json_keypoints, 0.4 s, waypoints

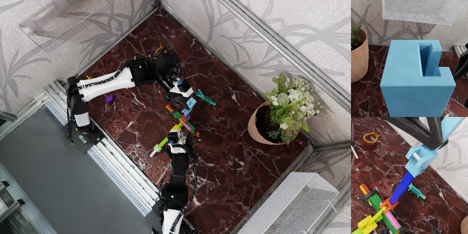R 289 -91 278, 74 53 -41, 67 -65 36, 36. L 375 -25 319, 0 -95 -30, -99 -3 11, 14. Camera 179 -152 1166, 15 15 -98, 71 -70 0
{"right": {"points": [200.1, -154.5, 327.5, 270.1, -72.5, 267.9, 307.6, -108.9, 288.1]}, "left": {"points": [374.8, 89.4, 354.7, 358.0, -25.8, 320.9, 391.6, -24.7, 317.3]}}

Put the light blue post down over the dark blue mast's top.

{"right": {"points": [200.1, -154.4, 327.6, 270.1, -72.3, 268.0, 307.7, -108.9, 288.2]}, "left": {"points": [378.7, 87.2, 365.4, 369.4, -28.5, 333.4, 389.3, -28.1, 332.3]}}
